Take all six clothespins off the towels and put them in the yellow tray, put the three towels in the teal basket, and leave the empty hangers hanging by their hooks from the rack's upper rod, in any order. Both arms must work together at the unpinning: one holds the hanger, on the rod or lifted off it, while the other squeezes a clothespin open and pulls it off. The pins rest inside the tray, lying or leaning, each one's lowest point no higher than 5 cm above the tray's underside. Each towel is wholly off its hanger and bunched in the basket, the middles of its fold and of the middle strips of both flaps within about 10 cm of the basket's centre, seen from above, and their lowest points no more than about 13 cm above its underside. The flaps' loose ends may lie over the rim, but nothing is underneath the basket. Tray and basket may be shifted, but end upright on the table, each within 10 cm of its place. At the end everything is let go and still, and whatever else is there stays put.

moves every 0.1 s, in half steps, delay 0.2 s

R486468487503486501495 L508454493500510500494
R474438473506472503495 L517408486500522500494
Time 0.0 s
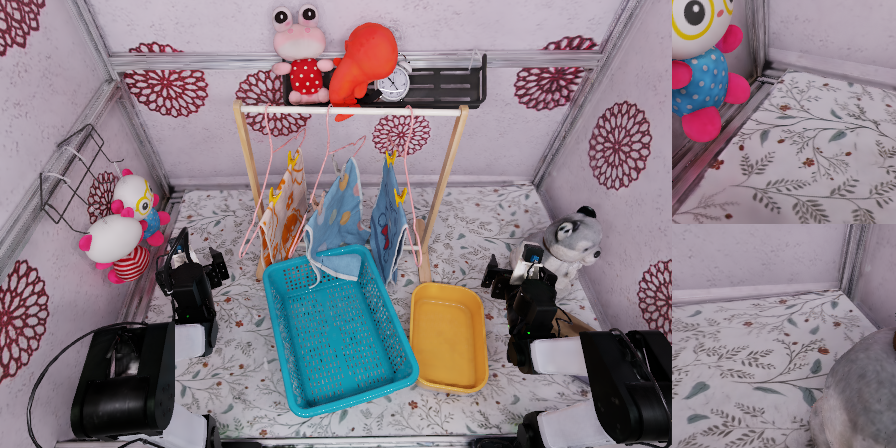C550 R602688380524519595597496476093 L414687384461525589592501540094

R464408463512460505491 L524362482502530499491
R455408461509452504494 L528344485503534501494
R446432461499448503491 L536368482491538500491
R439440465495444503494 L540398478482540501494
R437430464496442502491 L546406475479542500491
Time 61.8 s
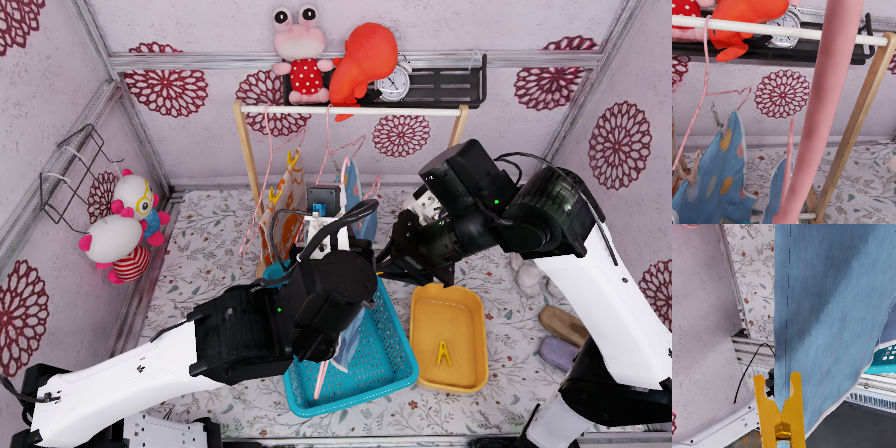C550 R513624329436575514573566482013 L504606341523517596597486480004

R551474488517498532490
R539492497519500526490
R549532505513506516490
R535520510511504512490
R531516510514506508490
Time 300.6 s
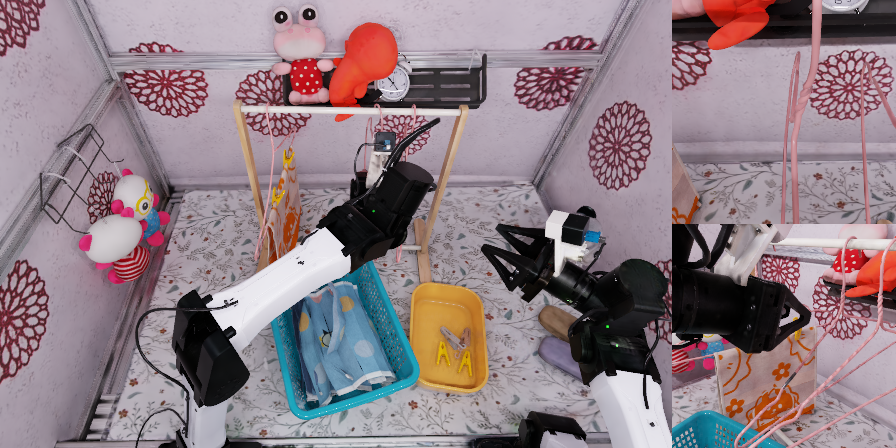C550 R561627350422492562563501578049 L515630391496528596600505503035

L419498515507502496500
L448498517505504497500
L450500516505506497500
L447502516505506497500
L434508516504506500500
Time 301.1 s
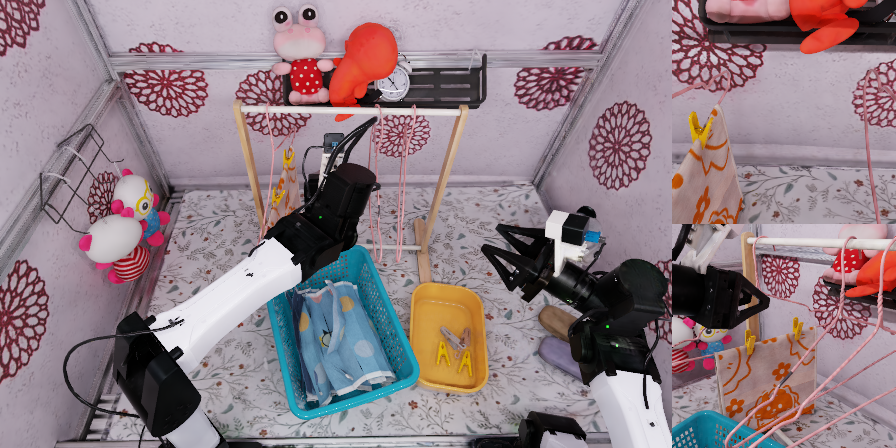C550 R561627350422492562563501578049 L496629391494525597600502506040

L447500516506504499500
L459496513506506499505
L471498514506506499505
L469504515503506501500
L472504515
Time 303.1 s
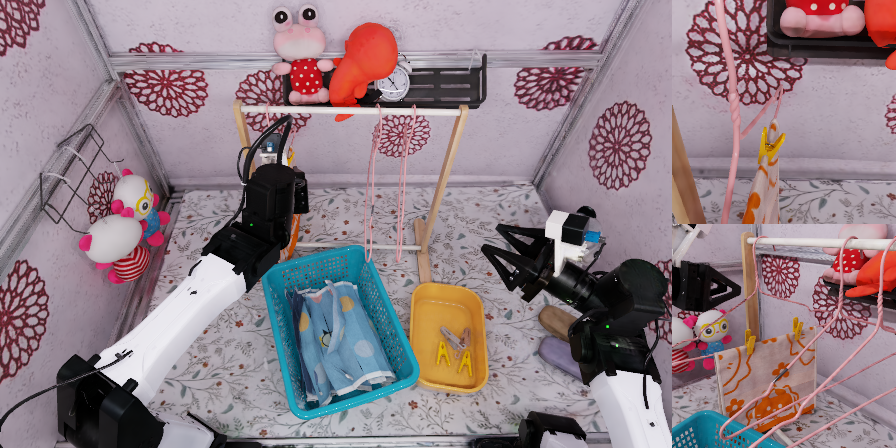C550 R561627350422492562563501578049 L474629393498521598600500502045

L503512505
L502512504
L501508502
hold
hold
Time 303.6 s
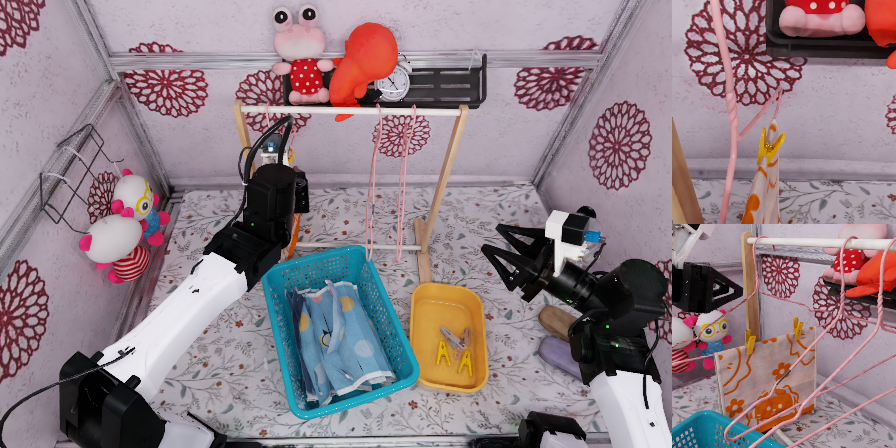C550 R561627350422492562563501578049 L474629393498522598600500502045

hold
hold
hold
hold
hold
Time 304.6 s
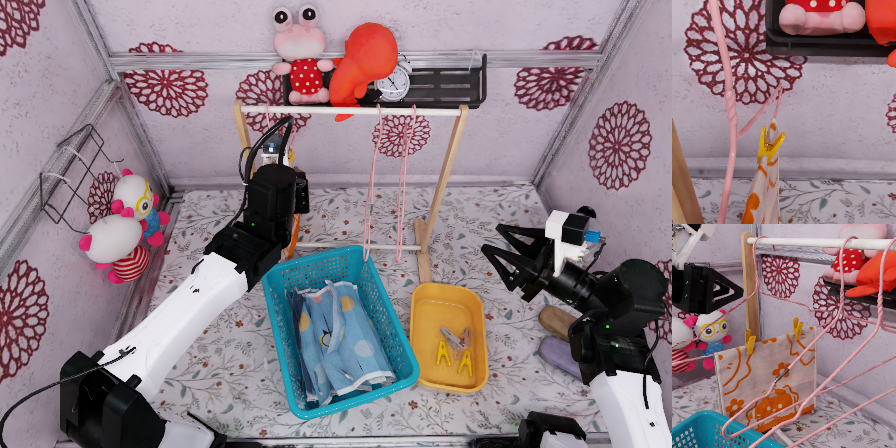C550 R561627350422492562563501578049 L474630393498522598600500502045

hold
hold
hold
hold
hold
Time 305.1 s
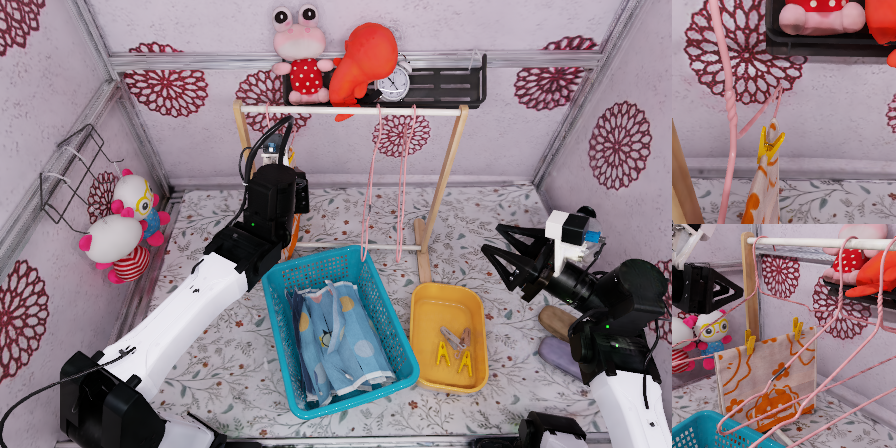C550 R561627350422492562563501578049 L474630393498522598600500502045

hold
hold
hold
hold
hold
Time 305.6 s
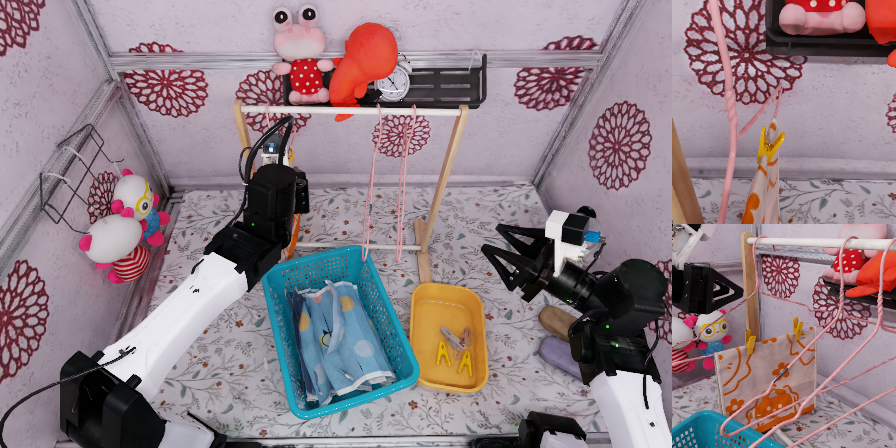C550 R561627350422492562563501578049 L474630393498522598600500502045

hold
hold
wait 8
L485508522498506501500
L469518547496514500500
L461524565496520500496
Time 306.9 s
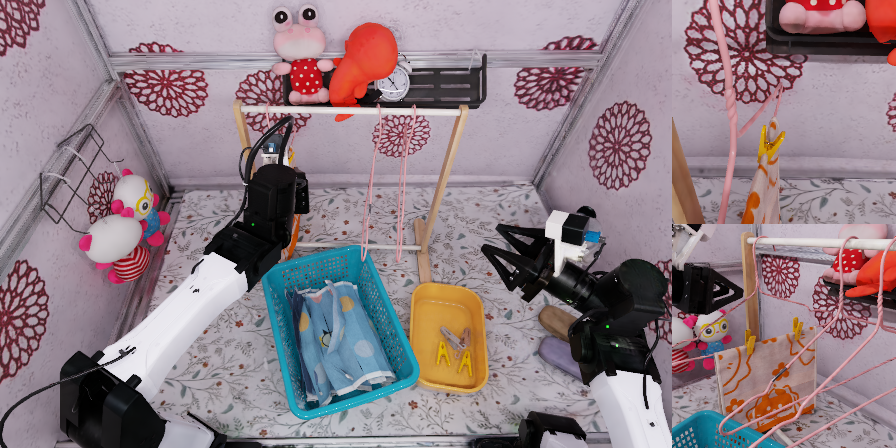C550 R561627350422492562563501578049 L474630393498522597600500502045

L471520567498524501500
L497504548502526499500
L512484542506524499495
L517472539511520499495
L512470539511514499500
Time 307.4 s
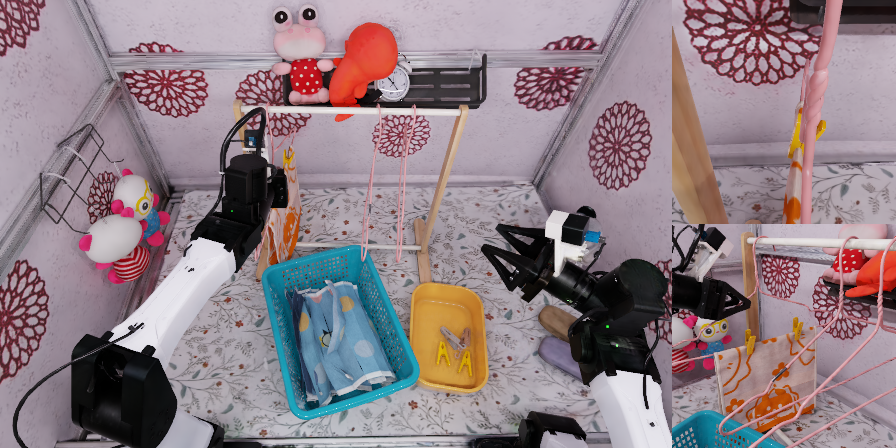C550 R561627350422492562563501578049 L464639404503530595600501496040

L508478532511510499500
L507480528509506500495
L507476526509506500495
L507472526511504499500
L505472525511504499500
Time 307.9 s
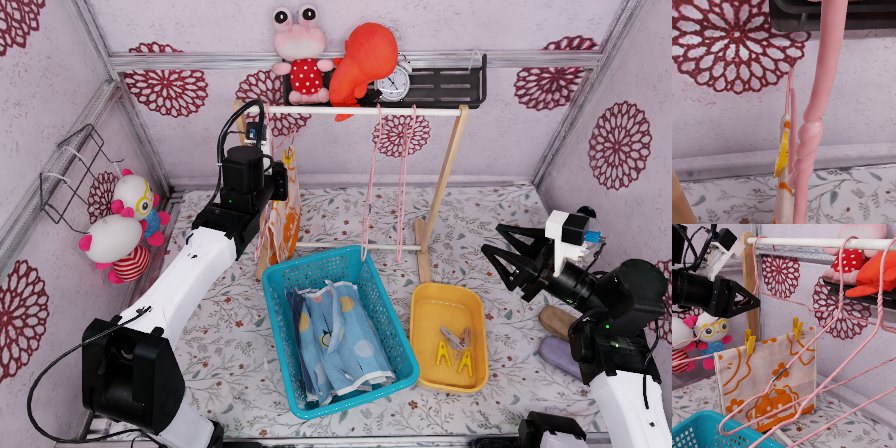C550 R561627350422492562563501578049 L466639409509530595600500490034

L505478525509502500500
L503478526509502500500
L503478519509502500494
L502476512509502500494
L500476509509502500500
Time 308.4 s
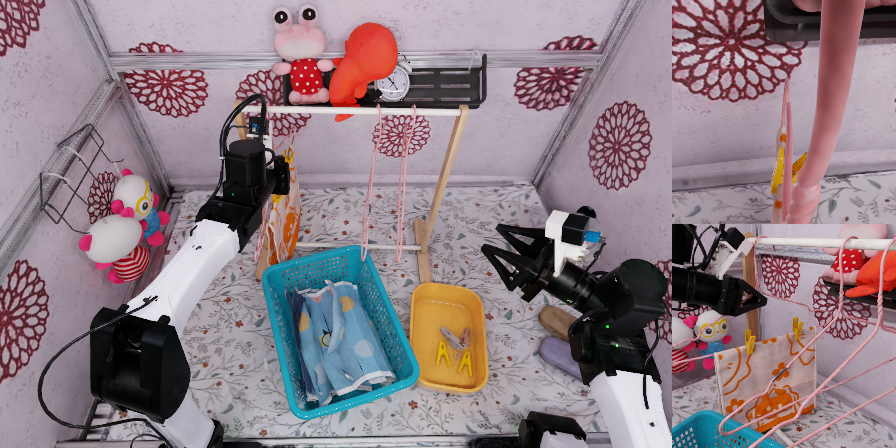C550 R561627350422492562563501578049 L466639413510529595599500489031

L500476509509502500500
L500476509509502500500
L502476508509502500500
L502480508508502498473
L501486506504500500473
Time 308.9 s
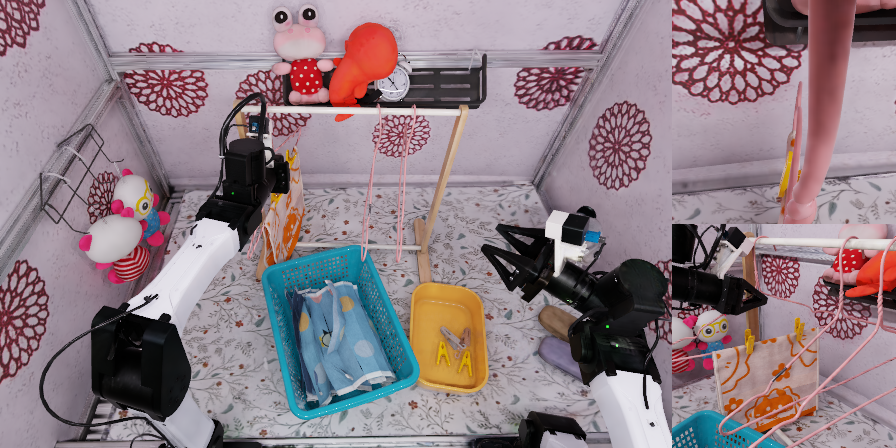C550 R561627350422492562563501578049 L466638413510528595599500489027

L500494504502500499491
L499496503
hold
hold
hold
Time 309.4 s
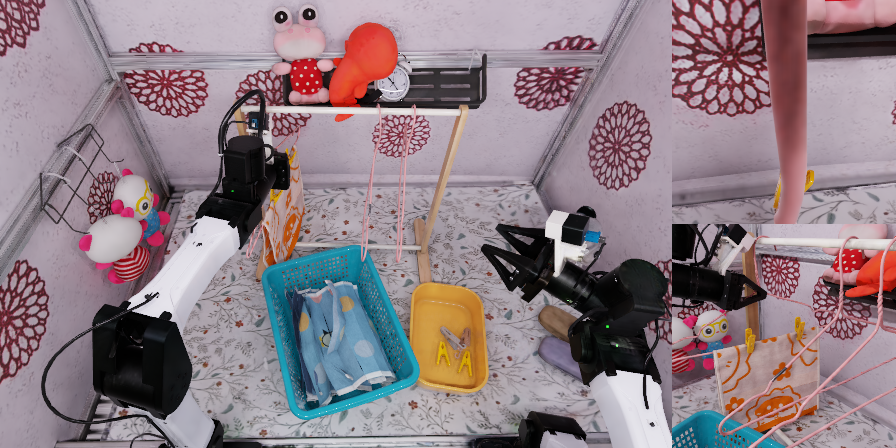C550 R561627350422492562563501578049 L467636414511526596599500488004

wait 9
L494476494496502502497
L490454490490504503497
R485496497486500503500 L487436484488506502497
R470492496470500508500 L486442478484508504497
R458486494457502513500 L490466469481512506497
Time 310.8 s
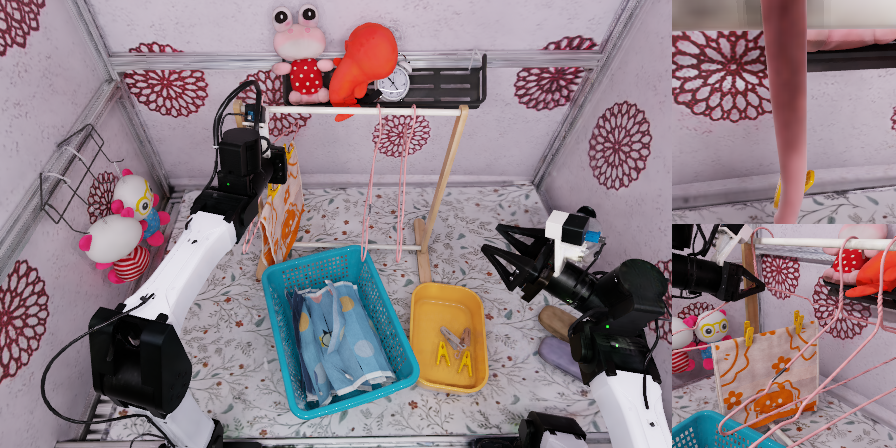C550 R561627350422492563563501578049 L465629414511526596599499488004

R458484494450504514500 L492470468487512505497
R462494498444508515500 L489472451493510504497
R465504503438510516500 L488472438496508502497
R467508507438510516500 L485468415499508503497
R469508506440512515500 L481462399503506501497
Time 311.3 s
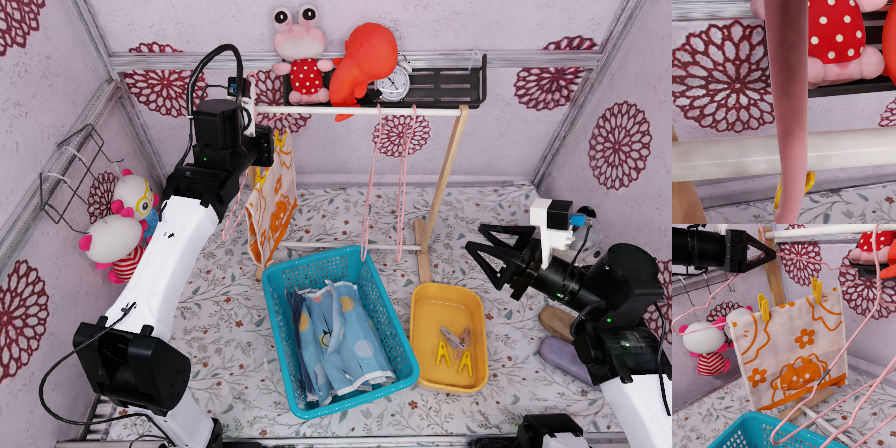C550 R551622347420500560559521578049 L462618410515530594599499484004

R481508506451512511500 L484478417
R480504504456510511500 L487490423499502503497
R480500504457510510500 L488502424
R476496502462506510500 L486512430493500504497
R474492503462506510500 L487502418495500503497
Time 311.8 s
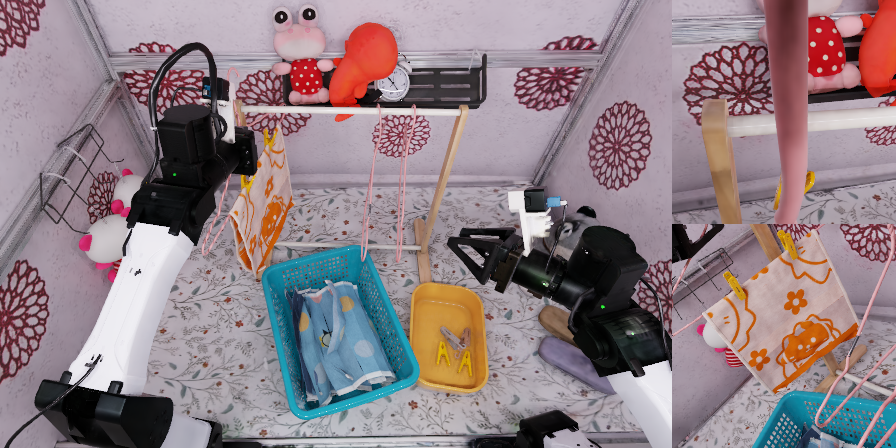C550 R544623347421512560558548566049 L459609395517525595599499483004

R473492501463506511500 L487494411
R471492502465506510500 L488500413495498503497
R470492503463506511500 L503504411495496503497
R467492507461506512500 L518514412492496502497
R469490506463506511500 L527522421490496503497
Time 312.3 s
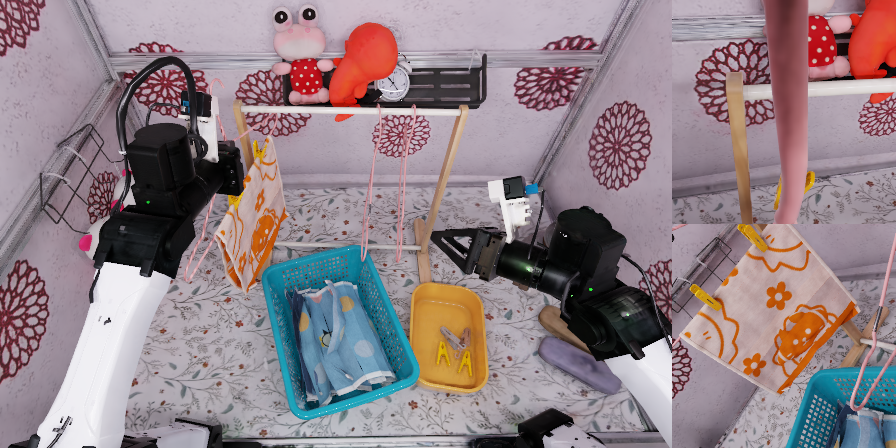C550 R538623348421522557555564553049 L456604380517523596599499483004

R466488505465504510500 L533526427489494501497
R464486506463504511500 L536528432489490501497
R465488508466504512500 L537532438490488503497
R463492511463504511500 L536534441490486503497
R459494513463504511500 L533532443491482505497
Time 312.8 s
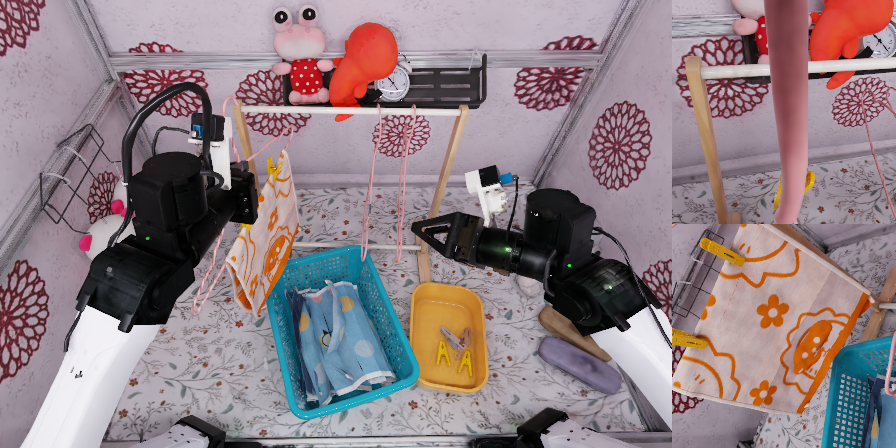C550 R530623350420530552552577536049 L466602364520522595598499480004

R458490514466504512500 L530530447493482504497
R456492515466504512500 L530526447493480504497
R458490514466504512500 L526522451496480505497
R459488516467502511500 L525518454496480505497
R471490509475502509500 L506516469497480506497
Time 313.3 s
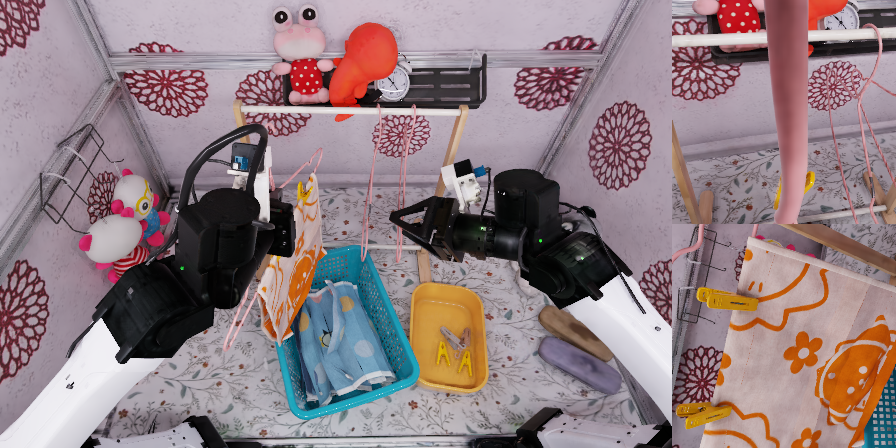C550 R522623353419536546547586517049 L480604352521524595598498479004

R476492506479502507500 L498514476498480505497
R478492501481500506500 L496514477498482505497
R474488503483498507500 L500512475499484507497
R476490502485498506500 L504512477499488507497
R478492498485498506500 L498514483499488507497
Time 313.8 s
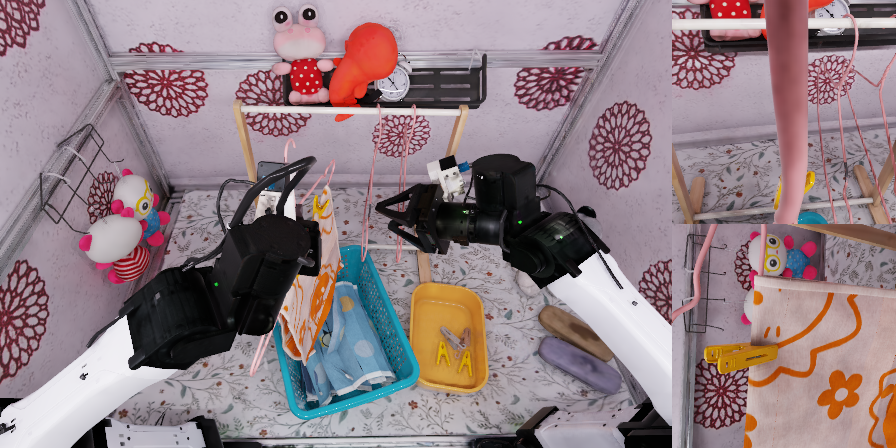C550 R517623356418538543544590503049 L487604345517525595598497483004

R482492496487496505500 L494514485500488509497
R482490496489496504500 L494512485500490509497
R482490496491496505500 L497512486499492510497
R482492496491496505500 L495512487499492510497
R484492495491496505500 L494512489499492510497
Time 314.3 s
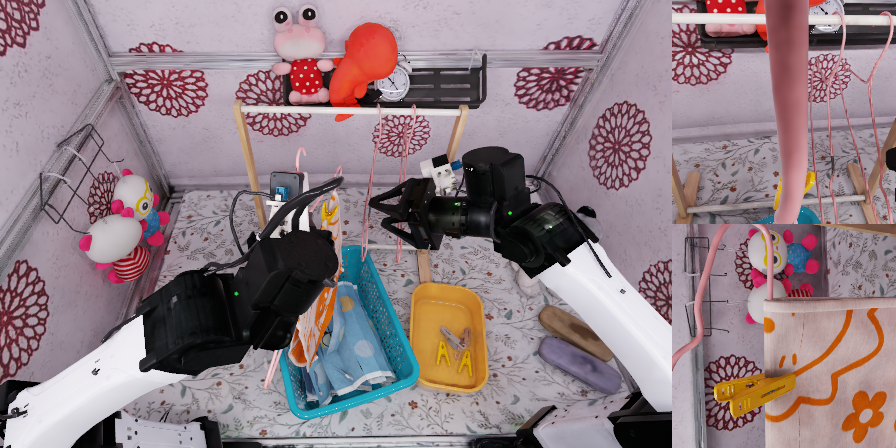C550 R514623358418540541542591496049 L490605342516525596599496485004

R485490494495496503500 L491514491500492512497
R487490493496496502500 L486514496501492511497
R491490491 L485512497501492511497
R492492493 L485512497501494511497
R492492493 L486512496501494511497
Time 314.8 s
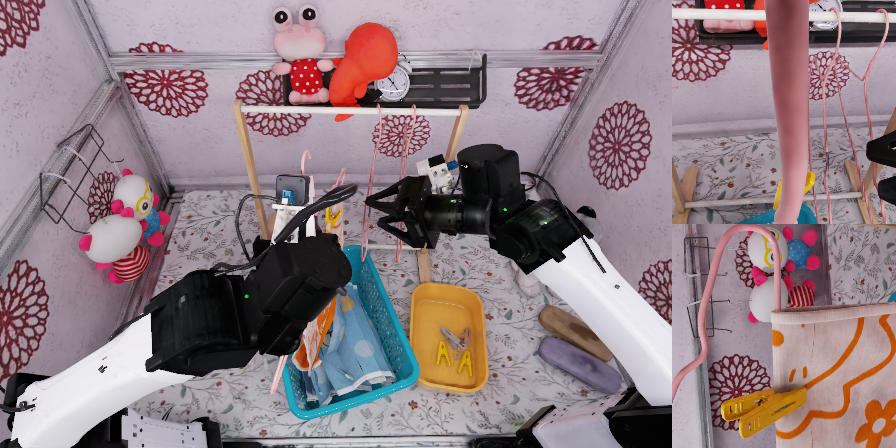C550 R513623358418540540541591493049 L492605341515526595599496486004

R493494495 L486512496501494511497
R495498496 L487512498500496509497
L490512499500496509497
L493508499498498505497
L495502498
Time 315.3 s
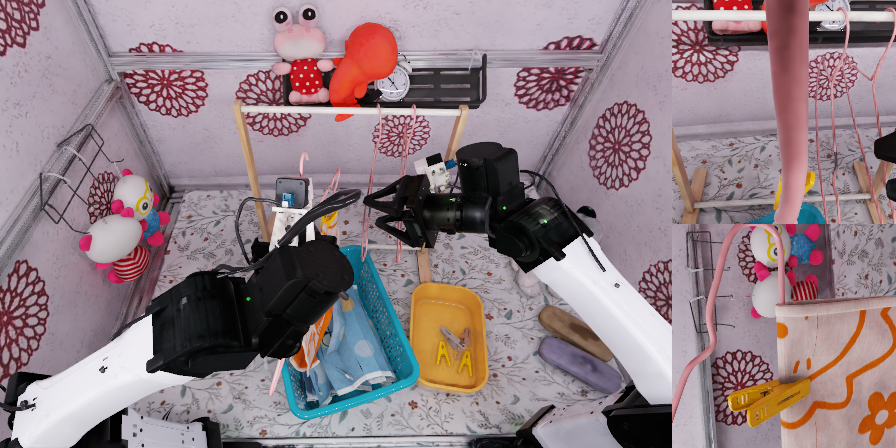C550 R512622357417540539541591493049 L491605340512525596599499488004

hold
hold
hold
L500496500
L500496500
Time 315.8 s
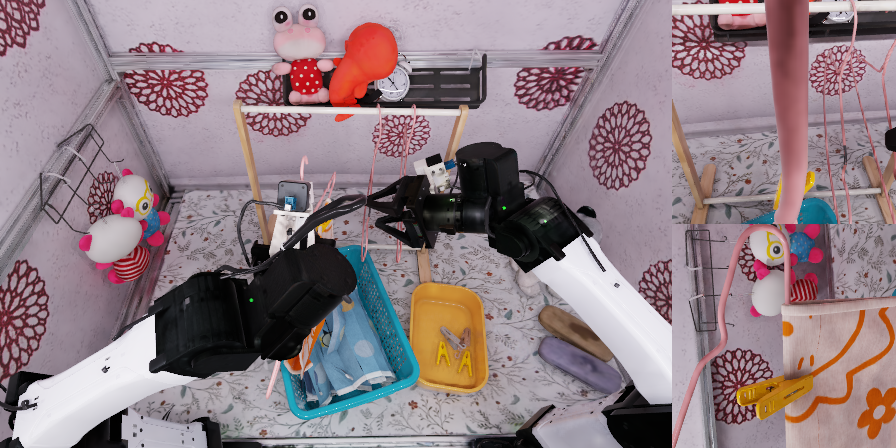C550 R512622357417540538541591493049 L490607340511526596599501489004

L500496500
L500496500
L500496500
hold
hold
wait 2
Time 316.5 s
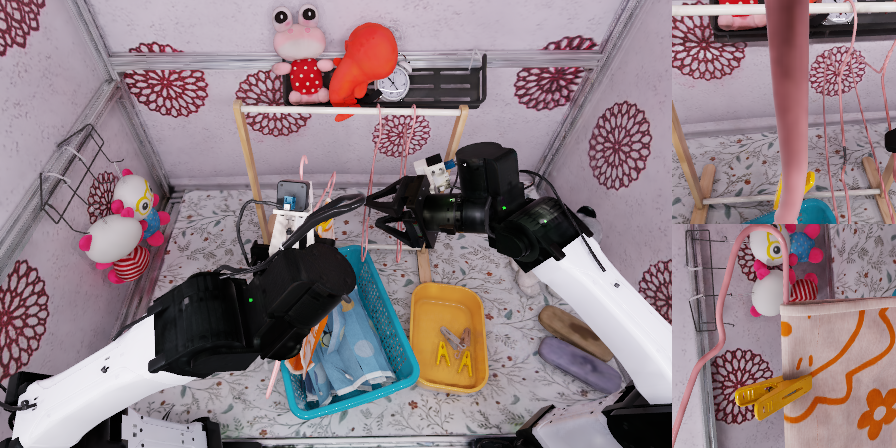C550 R512622357417540538541591493049 L490606340511526596599501489004

hold
R476506502503498501500
R451512502
R430516506504496500500
R425518514
R433514523507504501500
R439512527509506504500
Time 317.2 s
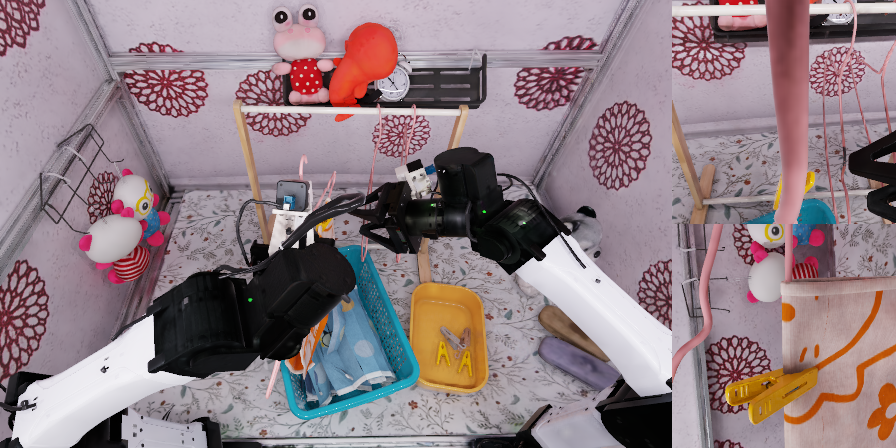C550 R504625355415542533542591494049 L490606340511526596599501489004

R454504525509508504500
R470500524507508505500
R486494519507508505500
R494488517507506505500
R502494512506506503500
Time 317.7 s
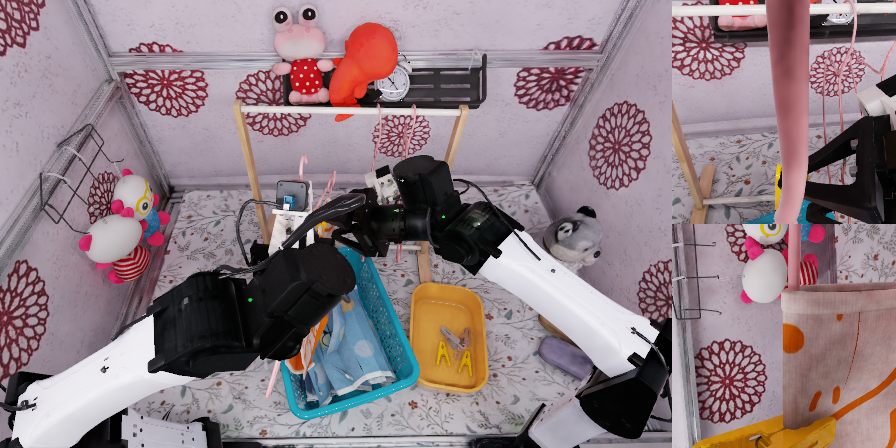C550 R493630357416542533543590495049 L490606340511526596599501489004

R506502511504504503500
R520510507504504503500
R531518503
R538518499
R541514500
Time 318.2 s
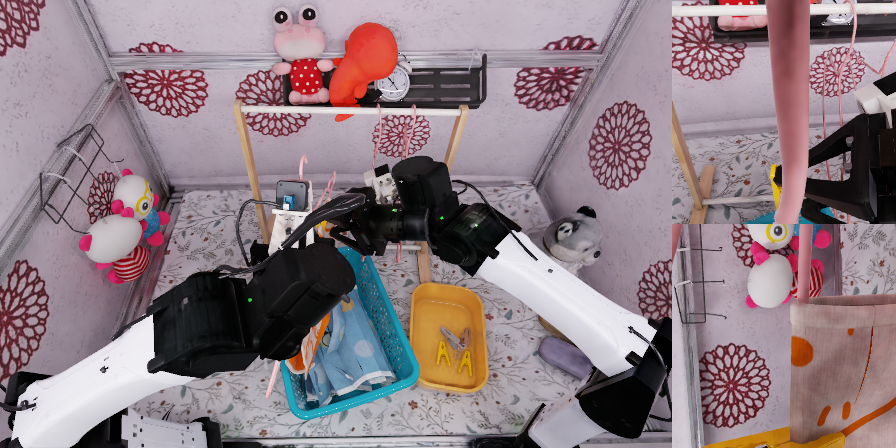C550 R493630358415540534542591496049 L490606340511526596599501488004

R538520502
R534522499
R532532500 L496498500
R533538502 L496496500
R529538502 L496498500
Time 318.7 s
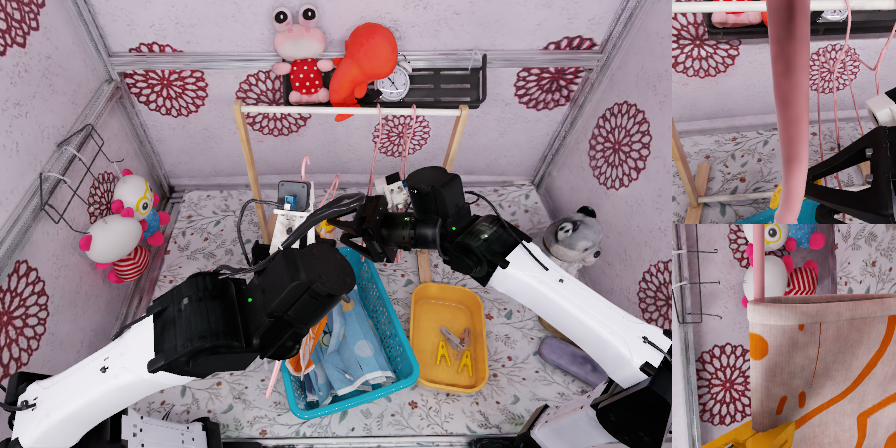C550 R498633357415539535540592496049 L491607340513527595599500487004

R525538504 L494496501
R523536504501504493500 L495496503
R523536505498504492500 L495496503
R535530501497504490500 L494496501
R546524500497504490500 L494496501
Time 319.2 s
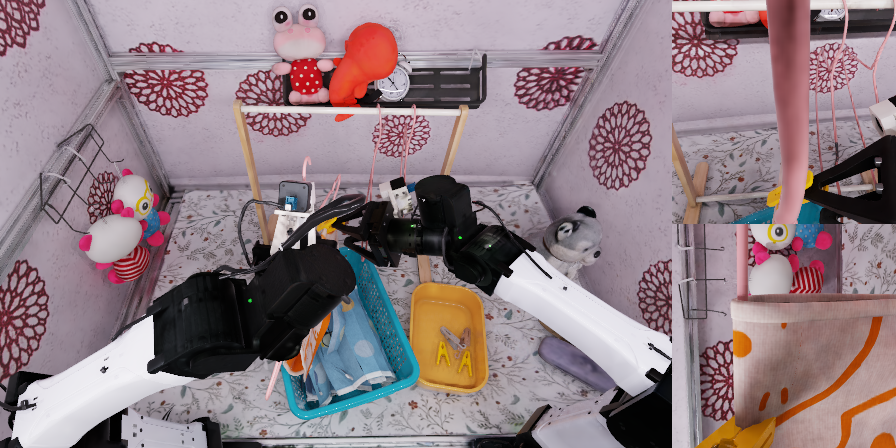C550 R499635357413535535537593499050 L491607340513527595599500486004

R555516497496506489508 L495496503
R561512494494506489508 L492498502
R558510493494506489505 L492500502503496505497
R546512493495504491500 L494502501
R531500494497502490512 L496504500
